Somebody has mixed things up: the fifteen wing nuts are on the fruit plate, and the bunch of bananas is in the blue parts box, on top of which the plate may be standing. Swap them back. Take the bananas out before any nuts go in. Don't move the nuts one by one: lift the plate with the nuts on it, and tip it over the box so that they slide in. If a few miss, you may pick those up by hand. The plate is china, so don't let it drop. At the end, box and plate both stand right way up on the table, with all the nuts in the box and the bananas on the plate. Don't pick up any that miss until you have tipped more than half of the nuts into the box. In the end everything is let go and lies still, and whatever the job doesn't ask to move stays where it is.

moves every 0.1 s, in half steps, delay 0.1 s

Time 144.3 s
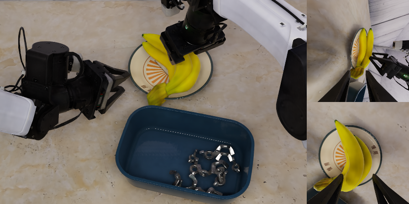C554 R512657397486596525587500549063 L478659380568546557535411530033

R494398524524504514500
R495410520523502513500
R495434518517502510500
R498470508509502505500
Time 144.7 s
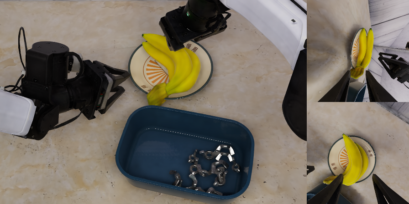C554 R511646399481592534587500549063 L478659380568546557535411530033

hold
R500518500
R501520498
R501518498
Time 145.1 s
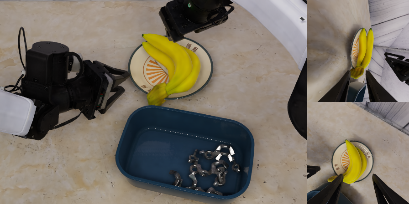C554 R511642400479590537588500548063 L478659380568546557535411530033

R501518498
R501518498
R501518498
R501518498
R501518498
R501516498
R501512498
